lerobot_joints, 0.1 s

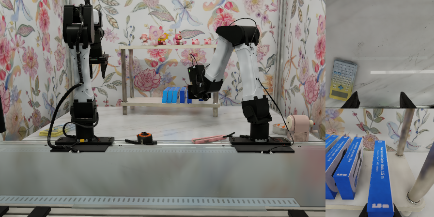R joints 38 105 41 46 44 8, 418 -134 125, 97 -12 -22, -11 -99 7, 22. L joints 4 83 87 -82 1 5, 278 321 221, 20 -1 -98, -2 -100 0, 49. Camera -1071 -17 333, 98 4 -19, 4 -100 -1
{"right_j1.pos": 37.8, "right_j2.pos": 104.5, "right_j3.pos": 41.0, "right_j4.pos": 45.8, "right_j5.pos": 43.9, "right_j6.pos": 8.4, "right_grip.pos": 24, "left_j1.pos": 3.9, "left_j2.pos": 83.0, "left_j3.pos": 86.5, "left_j4.pos": -82.1, "left_j5.pos": 1.4, "left_j6.pos": 4.9, "left_grip.pos": 52}

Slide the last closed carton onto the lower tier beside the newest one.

{"right_j1.pos": 37.9, "right_j2.pos": 105.3, "right_j3.pos": 41.1, "right_j4.pos": 47.5, "right_j5.pos": 42.9, "right_j6.pos": 8.7, "right_grip.pos": 21, "left_j1.pos": 3.9, "left_j2.pos": 83.0, "left_j3.pos": 86.5, "left_j4.pos": -82.1, "left_j5.pos": 1.4, "left_j6.pos": 4.9, "left_grip.pos": 54}
